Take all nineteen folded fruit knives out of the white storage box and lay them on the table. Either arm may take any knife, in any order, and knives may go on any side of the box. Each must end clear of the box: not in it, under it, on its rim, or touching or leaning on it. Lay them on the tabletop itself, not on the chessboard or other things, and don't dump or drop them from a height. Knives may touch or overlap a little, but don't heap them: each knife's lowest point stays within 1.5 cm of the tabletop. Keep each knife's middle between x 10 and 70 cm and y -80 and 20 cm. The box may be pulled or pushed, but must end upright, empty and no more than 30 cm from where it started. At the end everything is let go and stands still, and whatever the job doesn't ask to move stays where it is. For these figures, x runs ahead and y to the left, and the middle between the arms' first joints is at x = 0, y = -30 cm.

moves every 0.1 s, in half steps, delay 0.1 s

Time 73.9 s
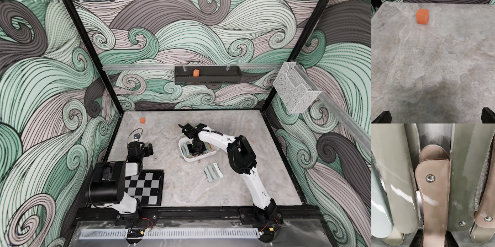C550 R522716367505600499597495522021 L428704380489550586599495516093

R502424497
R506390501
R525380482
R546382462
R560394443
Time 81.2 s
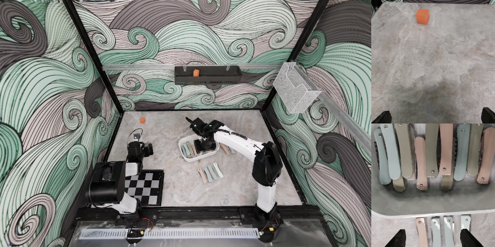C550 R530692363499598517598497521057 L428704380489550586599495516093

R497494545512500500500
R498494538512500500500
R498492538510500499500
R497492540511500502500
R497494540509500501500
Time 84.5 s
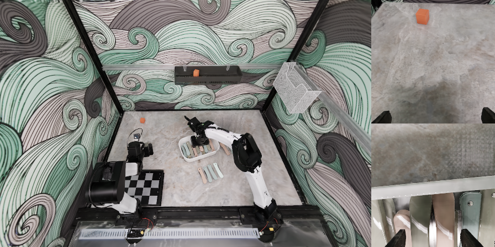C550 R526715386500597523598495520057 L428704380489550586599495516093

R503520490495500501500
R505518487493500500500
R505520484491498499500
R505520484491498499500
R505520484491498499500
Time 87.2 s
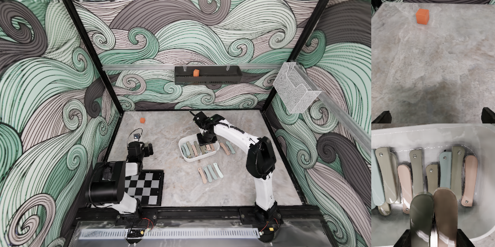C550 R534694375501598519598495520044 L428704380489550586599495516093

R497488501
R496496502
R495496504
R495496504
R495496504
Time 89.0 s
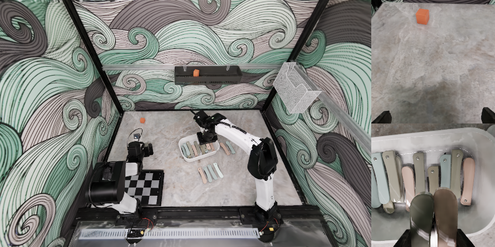C550 R533691375500598521598496520044 L428704380489550586599495516093

R544502461
R549486457502496504490
R550482463506494506490
R564492452502494504490
R567498447501492503490
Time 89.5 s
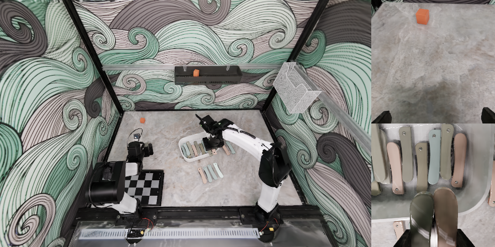C550 R541692366501598520597495522044 L428704380489550586599495516093

R562502447501492505490
R561506446501492505490
R555522447499492506490
R551534449500490507490
R547544453499490506490
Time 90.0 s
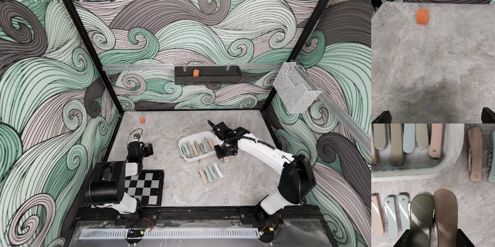C550 R557693354502598520597493524044 L428704380489550586599495516093

R537560462499492506490
R524568475502494508490
R514564485503494507490
R505566491505496508490
R497566501507496509490
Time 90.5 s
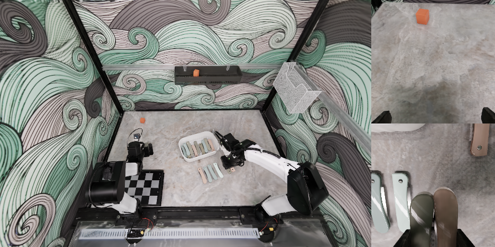C550 R565706346502598517596493527044 L428704380489550586599495516093

R495568504505498510490
R494566506502498508490
R493554508502498508490
R492544505500498507490
R495528501500500507514
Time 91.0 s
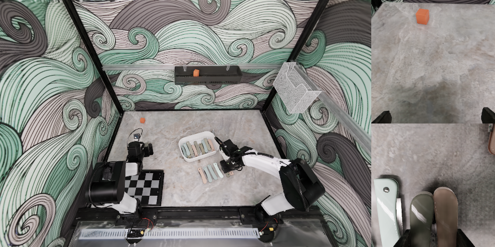C550 R565716346501598520596493528044 L428704380489550586599495516093

R496518500499500506509
R499514495497500505508
R501514491
R502512489493500503500
R503510488493500503500
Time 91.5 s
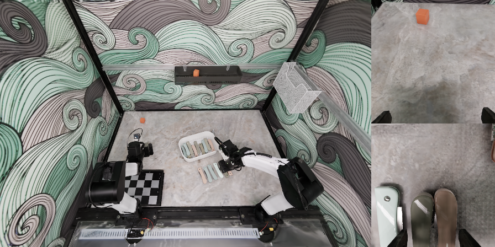C550 R564717348499598522596494528053 L428704380489550586599495516093

R503482488
R500454488
R488414497496498502494
R474380508500498504494
R448384517498498508482
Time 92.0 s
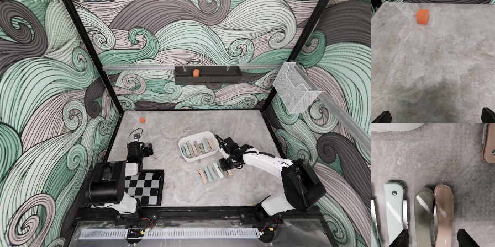C550 R564710349499598522596495528049 L428704380489550586599495516093

R431404514491498511485
R422446509486498512492
R422480509482498510500
R428498508482500510500
R422498514486500512500
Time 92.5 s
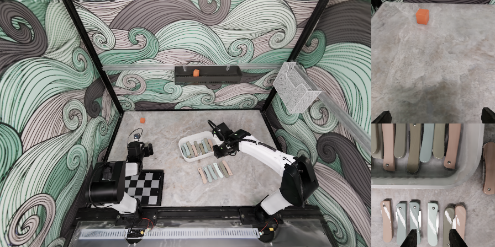C550 R550693358491597524595502530034 L428704380489550586599495516093

R418494521489500514500
R416492524491500515500
R415494526492498514500
R419496522492498514500
R429498518493498512500
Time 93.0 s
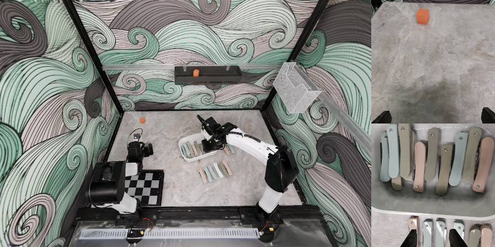C550 R534692365484596521595509531034 L428704380489550586599495516093

R453502504492500509500
R461502502493500508500
R464500502493500508500
R459500506493500508500
R460502504493498508500
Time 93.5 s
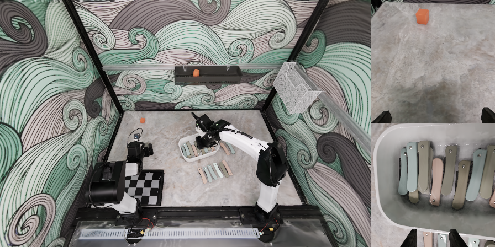C550 R526692369479596520594514531034 L428704380489550586599495516093

R468504499492498505500
R473504495492498505500
R474504496492498505500
R474504496492498505500
R473504498493498503500
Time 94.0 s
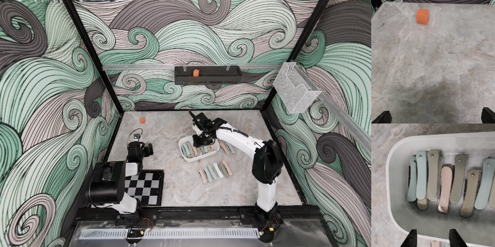C550 R522691371477595520594516531034 L428704380489550586599495516093

R475506494493498503500
R482506491493498503500
R487506490493500503500
R489506491495500501500
R489506491
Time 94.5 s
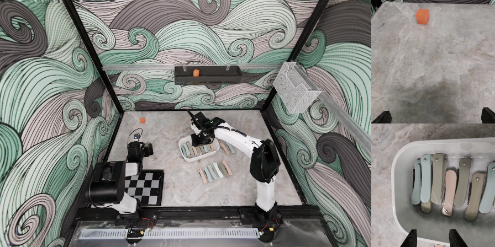C550 R519691372476595519593518531034 L428704380489550586599495516093

R489506491
R491506492
R494504494
hold
hold
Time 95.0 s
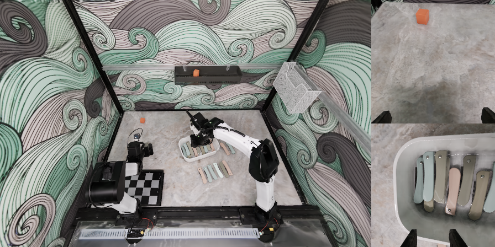C550 R518692370475595517593519531034 L428704380489550586599495516093

hold
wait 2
R493518515
R487536529497498501500
R482558545
R480570556496498500500
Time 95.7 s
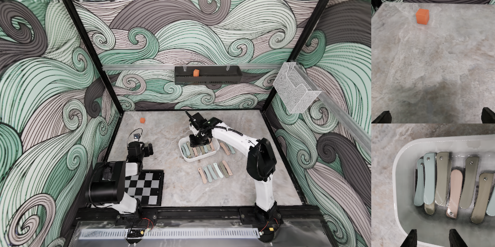C550 R516695372476596515593519530034 L428704380489550586599495516093

R483556551
R488554551
R491556546
R492558540505498503500
R494560534505498503500
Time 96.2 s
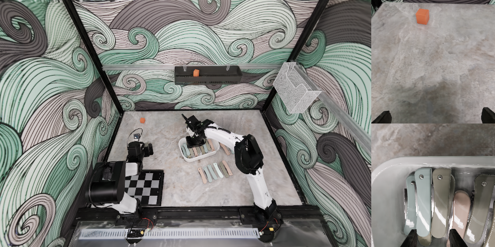C550 R513709378477597511593519530034 L428704380489550586599495516093

R499548525505498503500
R504536521507498504500
R509524517
R513520513
R514516511
